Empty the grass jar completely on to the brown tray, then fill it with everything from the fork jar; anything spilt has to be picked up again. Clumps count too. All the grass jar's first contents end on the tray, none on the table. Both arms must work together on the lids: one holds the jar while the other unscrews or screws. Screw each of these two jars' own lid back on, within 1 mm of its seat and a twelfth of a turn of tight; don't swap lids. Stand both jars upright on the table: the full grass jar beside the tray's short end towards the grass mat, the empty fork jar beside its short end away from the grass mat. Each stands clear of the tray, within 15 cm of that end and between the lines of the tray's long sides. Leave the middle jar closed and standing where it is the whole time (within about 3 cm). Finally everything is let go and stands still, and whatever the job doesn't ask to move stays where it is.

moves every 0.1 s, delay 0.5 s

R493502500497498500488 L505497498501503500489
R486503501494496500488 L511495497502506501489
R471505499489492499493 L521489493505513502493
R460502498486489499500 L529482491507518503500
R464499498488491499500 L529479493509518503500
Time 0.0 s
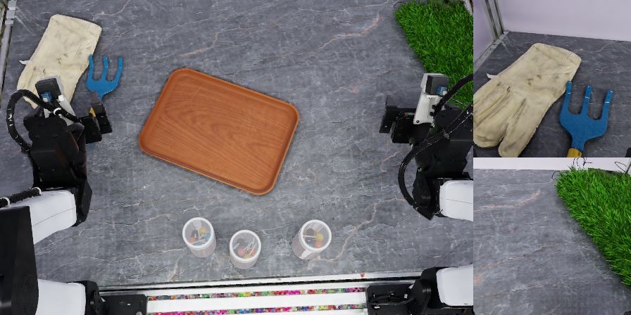C569 R590696356507538592600496494094 L422687352475531592597501526094

R466503490486491498500 L531475495510519504500
R467509483483492497500 L534476494510520504500
R467509480483492497500 L534478492510520504500
R467506477484492497500 L534477491510520504500
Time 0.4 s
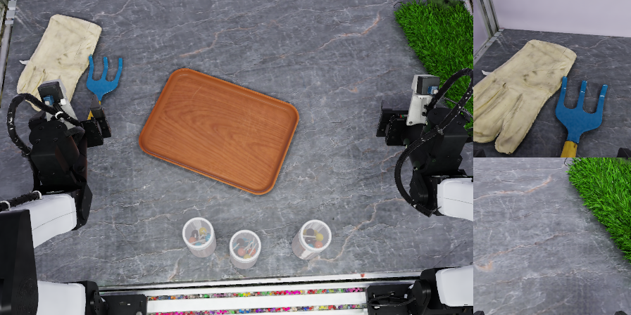C569 R583698355500546589600495502082 L425688349481531593598502519083

R468505474484492497500 L533478491510520504500
R467505470484492496500 L534477490511521504500
R479502478488495497500 L526481493509516503500
R480499477489495497500 L526482492509516503500
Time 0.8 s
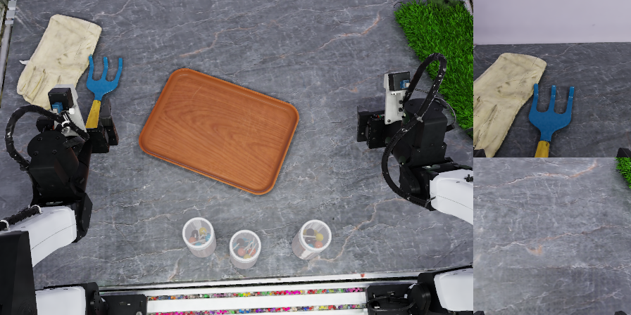C569 R571699351491558581599494516082 L433683347496525597600503503083

R479497475489495497500 L528481491509516503500
R470494471488493497500 L531479489510518504500
R476493477490494498500 L526481491509515503500
R480490476490495497500 L525482491509516503500
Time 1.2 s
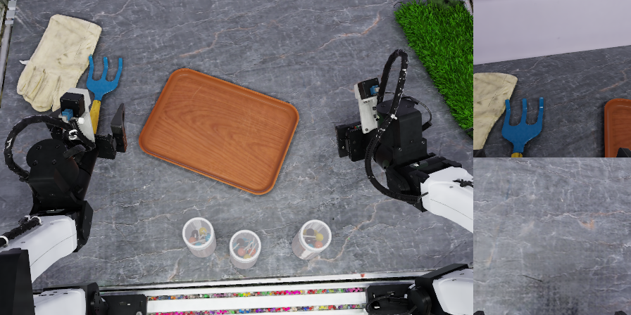C569 R559701343484569570596494528082 L441679345512519597599506487083

R480487473489495496500 L526484489508516503500
R473483468488493496500 L530482487509518504500
R479484474490495496500 L526483488509516503500
R485483472489496495500 L525484488509516503500
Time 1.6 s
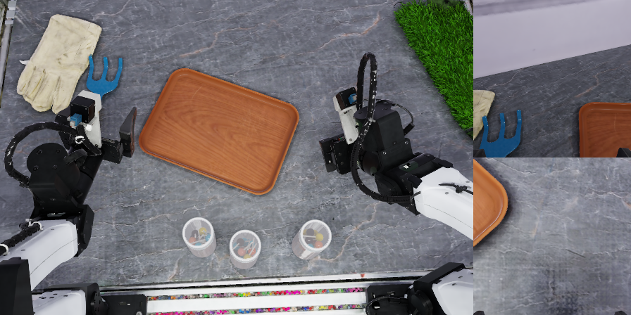C569 R551701335480577561593495537082 L447675343525514596596509474083

R488482469488496494500 L526484487509516503500
R484477465487494494500 L529482486509518504500
R489481470490496495500 L525483487508516503500
R493482466489496494500 L524482488509516503500
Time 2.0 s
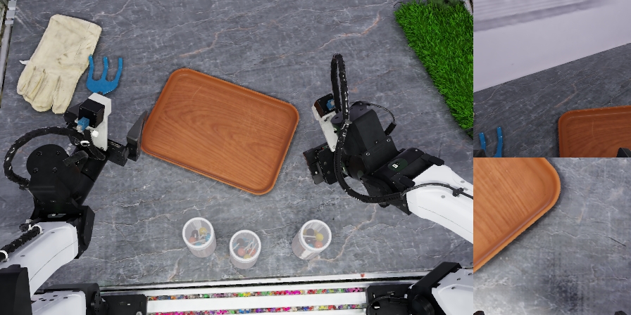C569 R542697328477583551589497546082 L454672341538509592591512461083

R496484461487495493500 L525482488509516503500
R494478457486494492500 L528479487510518503500
R496480465488495494500 L524479490510515503500
R501484461488495493500 L523477490511515503500
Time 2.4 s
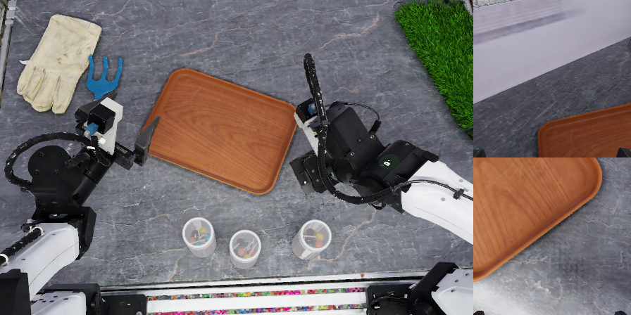C569 R536690320476588542585498553082 L460670338550506586585516450083

R507488456486494491500 L524477488511516503500
R507485450485493490500 L527476486512518503500
R506485459488494492500 L523478488510515502500
R511487458488494491500 L523478488510515502500
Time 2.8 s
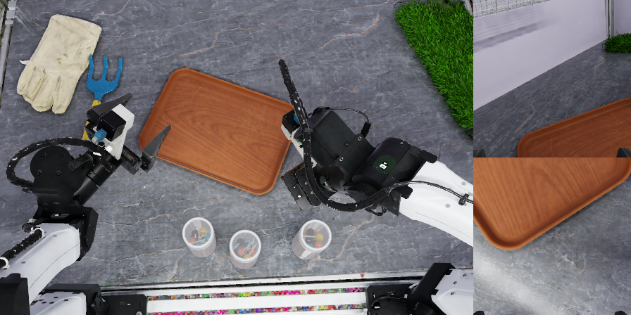C569 R532683311478592533581499559082 L467668335562504579577520439083

R516489455487494489500 L523479487511516502500
R518487450486493488500 L525478486511518503500
R516487459489495490500 L521482488509514502500
R517489464490496491500 L525482486510517503500
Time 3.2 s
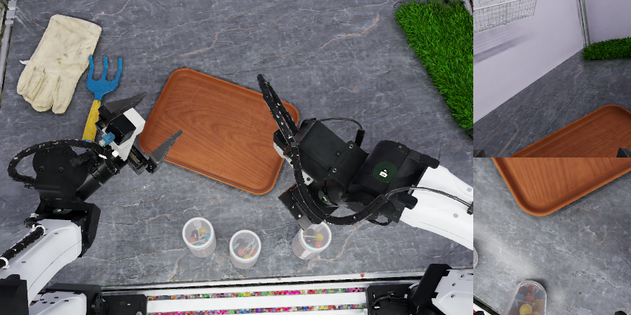C569 R531679299481596522576500565082 L473664332572501569567525430083

R518491469491497491500 L527484484509519503500
R516491474492497492500 L525484486509518503500
R513492482495498495500 L522488487507517503500
R511494489496500496500 L520491488506515503500
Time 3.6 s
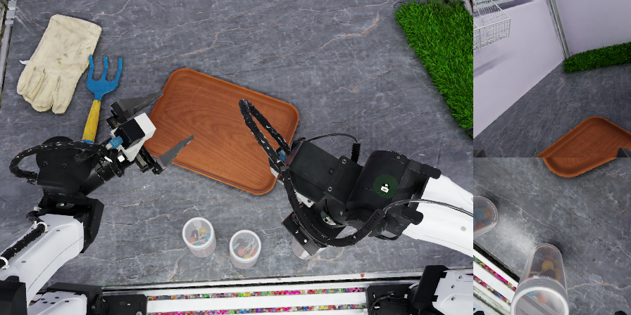C569 R533676288488599511570501571082 L479659329581497558556532424083

R509495492497500497500 L518493489505514502500
R508495493498500498500 L516493490504512502500
R507495494 L513495492503510502500
R506495494 L510494494503508501500
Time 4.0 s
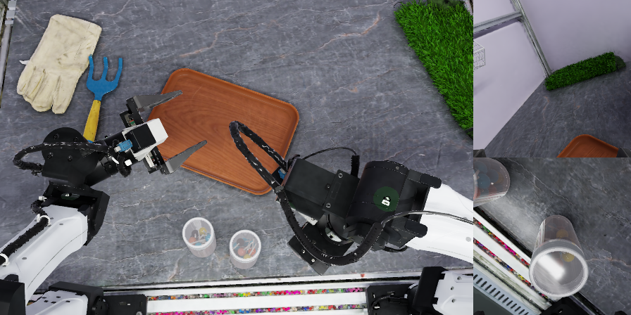C569 R536674282493600505568501573082 L486655325589494544543540419083

R505495495 L509495495502507501500
R503495496 L509496495502507501500
R502497498 L510495494503507501500
L509495495503507501500
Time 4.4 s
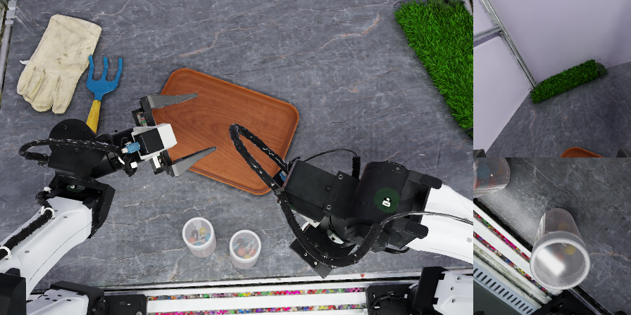C569 R536674281494600504568501573082 L491653322594494534533544416083

L507497497502505501500
L505498499501504501500
L503499499
L503499500
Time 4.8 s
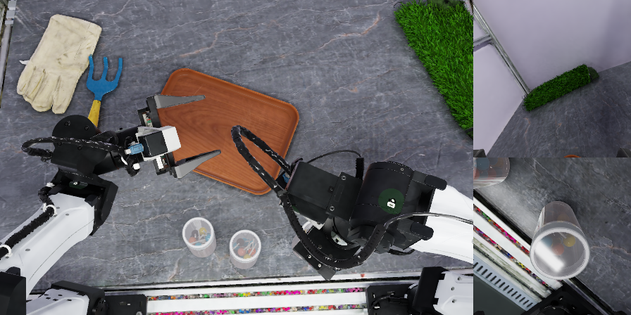C569 R538673280495600503568501573082 L493652320596494528528546416083

L502499500
L502498501
L502499500
hold
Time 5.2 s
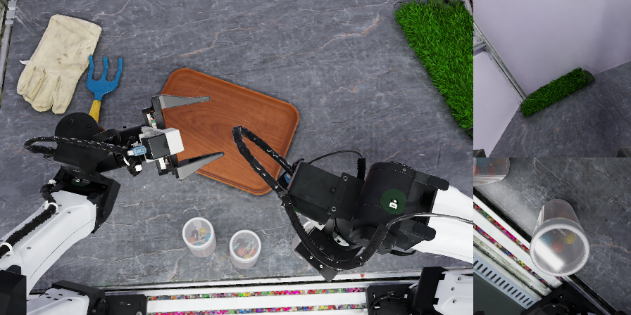C569 R538673280496600503568501573082 L494652320597494525525548416083

hold
hold
hold
hold
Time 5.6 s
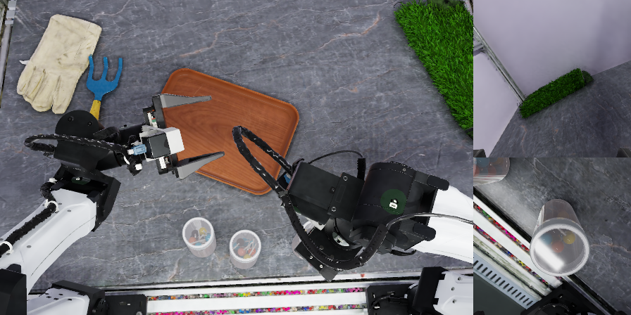C569 R538673280496600503568501573082 L494651320597494524524549416083

hold
R499506502499500499500
R498511504
R496524508498500496500
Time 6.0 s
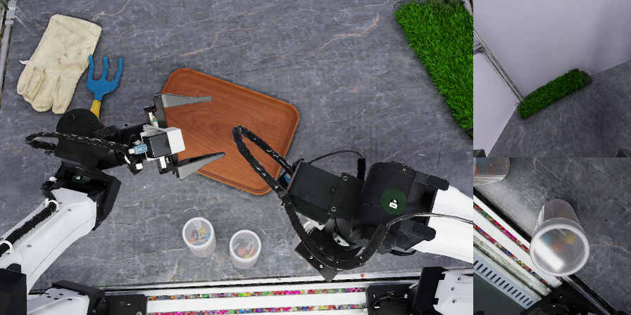C569 R538673280496600503568501573082 L495651320597495523523548415083

R495536512497500494500
R497543511497500493500
R498542509498500495500
R498531506
R499523505
R500515505
R502511503
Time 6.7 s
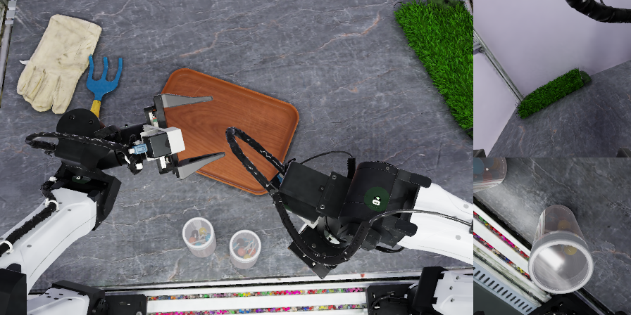C569 R536680282499600502568499573082 L495651320597495523523548415083

R503509502
R505509501
R506509501498500497500
R506509500498500497500
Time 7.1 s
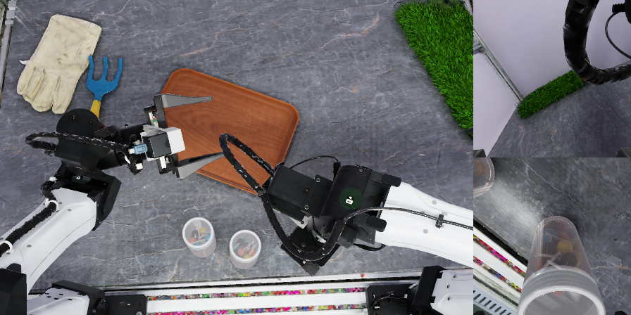C569 R535687283499600502568499573082 L495651320597495523523548415083

R505507500498500497460
R503504500499499498460
R501501500500500499460
R501501500500500500460
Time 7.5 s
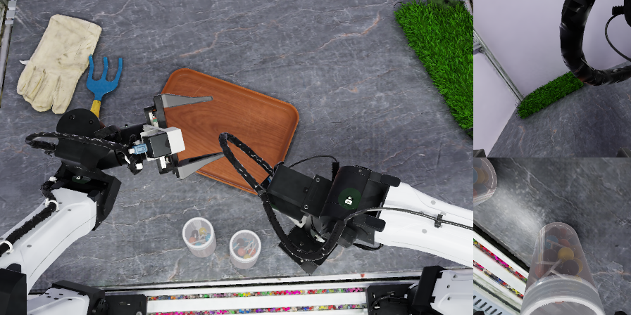C569 R534687283498600502568500573082 L495651320597495523523548415083

R501501500500500500460
R501501500500500500460
R500494502
R500486504501500502490
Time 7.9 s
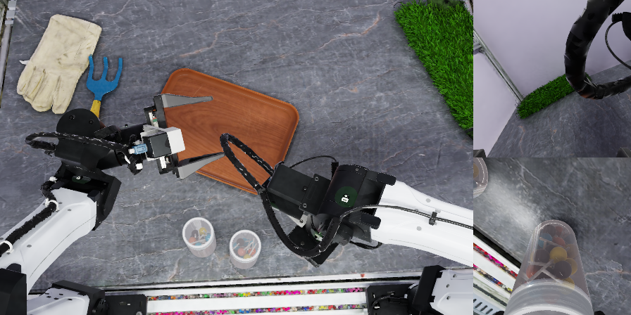C569 R535689283500600501568499573056 L495651320597495523523548415083

R497470515502501509490
R494455525504501515490
R488444534508501522490
R486440535510499526490
R485442533510497527490
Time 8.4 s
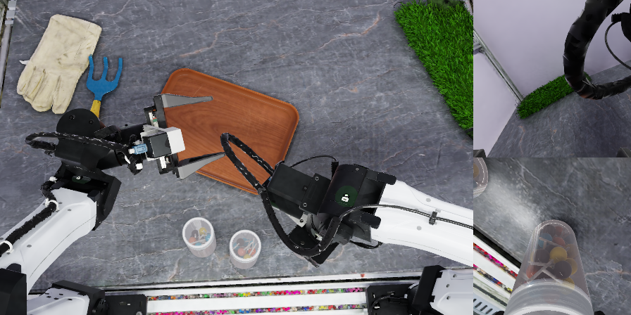C569 R536689283500600501568499573056 L495651320597495523523548415083

R484445534510497528490
R483445537511497529490
R482442541512497531490
R480437542513496532490
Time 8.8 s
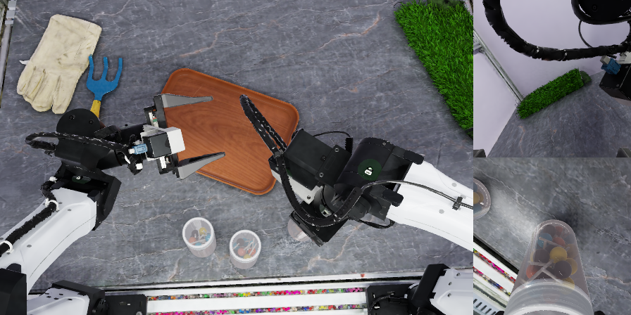C569 R534678293486599505571506570056 L495651320597495523523548415083

R478433541515495533490
R472433533515494533490
R468435527514494532490
R468443518511494527490
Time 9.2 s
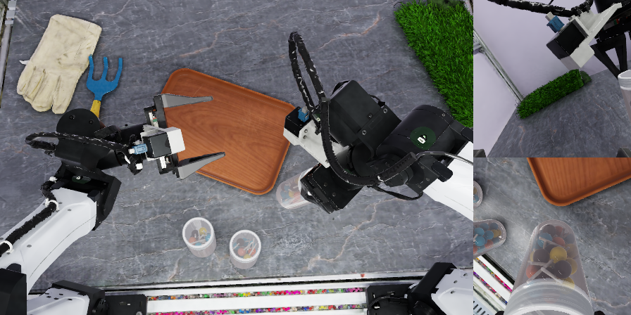C569 R533667305465593510571519568056 L495651320597495523523548415083

R471449514510494523490
R478460509508495518490
R484468506507497513490
R488472505506498510490
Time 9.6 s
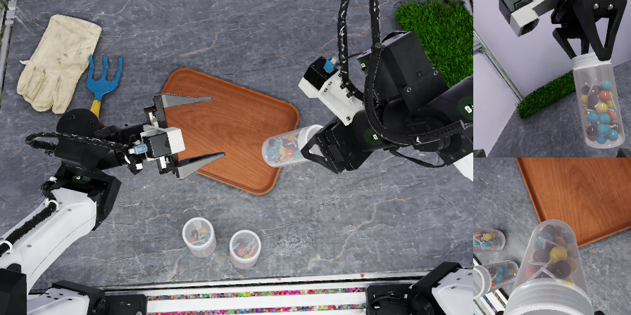C569 R530653316443580518565530570056 L495651320597495523523548415083

R490474505506499509490
R491475505506499509490
R491475505506499509490
R492477504506499507490
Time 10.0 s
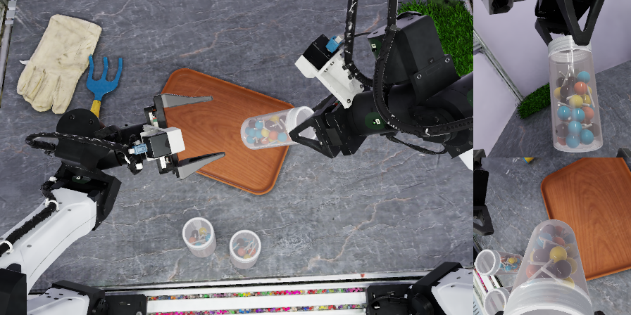C569 R525647318432571518558536573056 L495651320597495523523548415083

R495483503505499505490
R498490501503500503490
R500497499
R501499498
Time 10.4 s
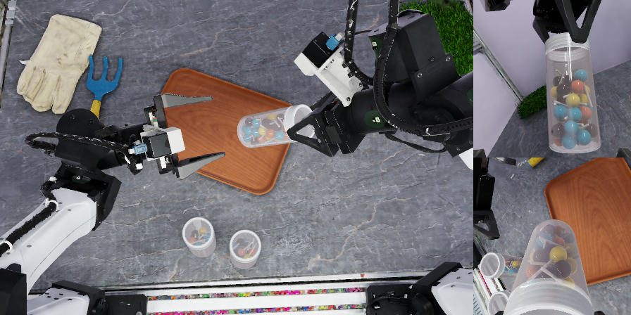C569 R524645318430569518556537574056 L495651320597495523523548415083

R502500498
R502500498
R502501498
R501502499
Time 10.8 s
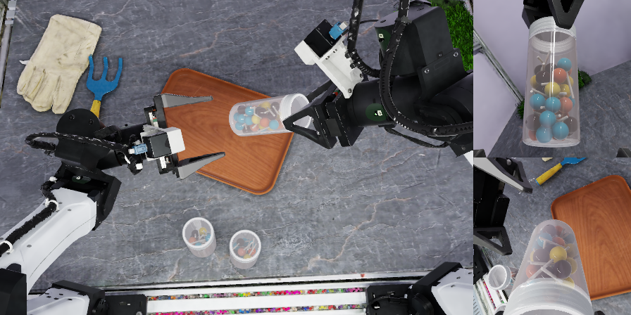C569 R522641320427565521554537576056 L495651320597495523523548415083

R501503499
R501504500
R501504500
R501504500
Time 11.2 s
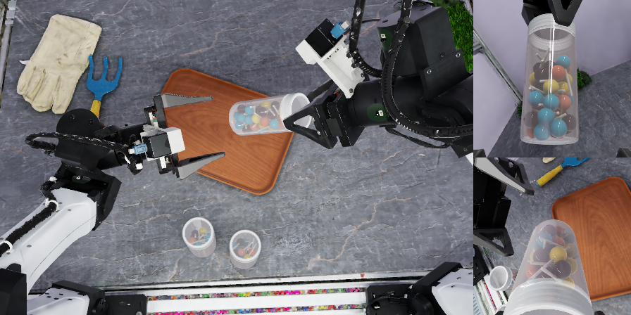C569 R522640319426564521554537576056 L495651320597495523523548415083

R501504500
R501504500
R500503500
hold
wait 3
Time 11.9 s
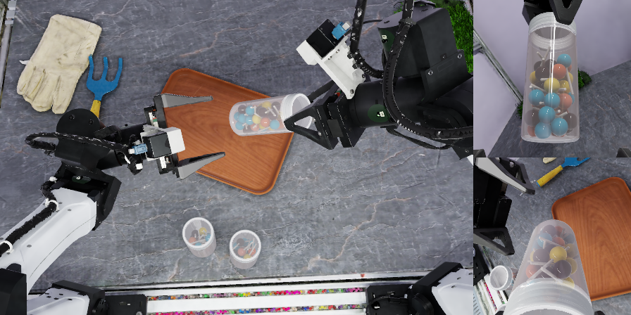C569 R522641319426564521554537576056 L495651320597495523523548415083

L507498501
L514497502
L527496505
L536497509
L527501510498496501500
L524503512498495501500
L524505514498494502500
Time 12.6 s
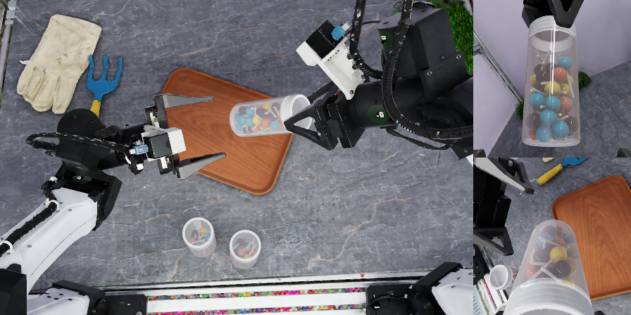C569 R522641319426564521554537576056 L497650319598494521521549416083

L522505514498495502500
L519504511498496502500
L508505509499496501500
L503506508499496501500
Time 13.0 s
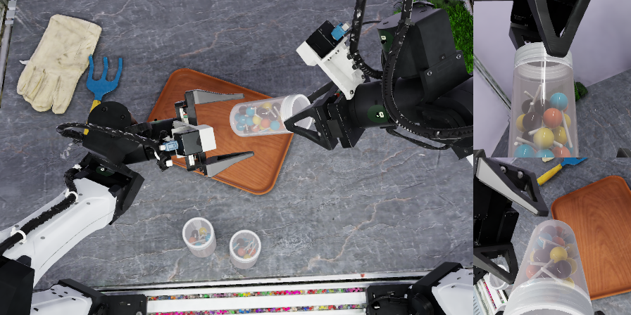C569 R522641319427565521554537576056 L507648319598493519520549415083

L500506506499497501500
L499504504
L500504503500499501460
L500504503500499501460
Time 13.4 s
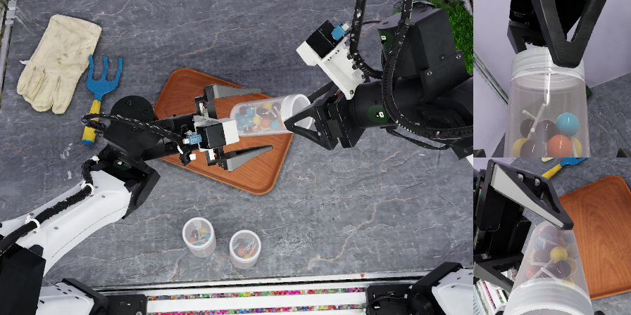C569 R522641319427565521554537575056 L514648322598494521521548415083

L500504502500499501460
L499503502500499501460
L499503502500499501460
L499503502500499501460
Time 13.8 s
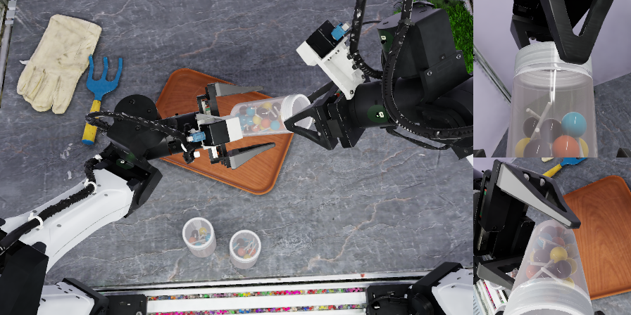C569 R522641319427565521554537575056 L514649323597494522523548415064

R500500499512488496490 L498503502
R500500499525477492490 L498504502
R500500499540464487490 L497505502
R500500499551454484490 L497507501
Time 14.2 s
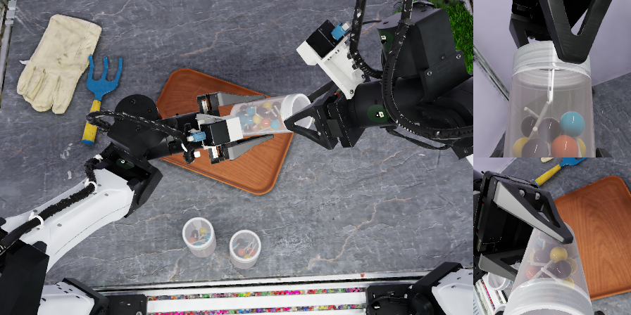C569 R522641319427565522555536575056 L514649322597494522522548415055

R500500499558448482490 L497506500
R500499498561445481490 L497506500497500501490
R499499498562444481490 L497506500497500501490
R499499498562443480490 L497506501497500501490
